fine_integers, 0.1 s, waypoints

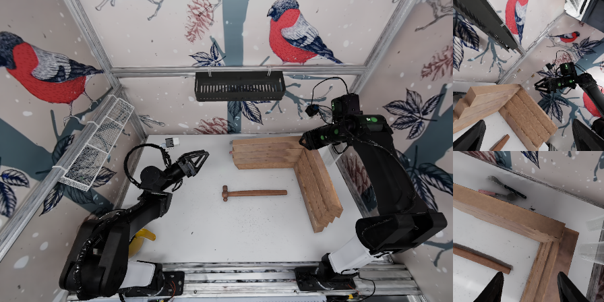R 414 -279 298, 58 17 -80, 35 -93 6, 57. L 354 122 301, 51 -83 22, -68 -23 69, 94. Camera -51 48 798, 64 -1 -77, -3 -100 -1
41437,-27886,29821,-28751,-5584,-9736,5750,35353,12250,30072,14276,-1666,11127,9421

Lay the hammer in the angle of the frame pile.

39549,-23832,26821,-27627,-8315,-8519,6640,35327,12245,29990,14304,-1668,11149,9440
